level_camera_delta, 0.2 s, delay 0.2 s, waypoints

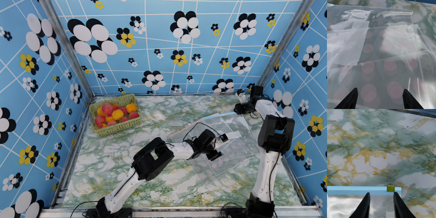R 462 841 682, -12 86 51, 98 1 21, 34. L 293 865 428, 77 58 25, 30 1 -95, 66. Camera 884, -1 77 64, 100 1 0

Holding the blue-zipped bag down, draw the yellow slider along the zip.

R510505510500500500499 L493516494496500506499
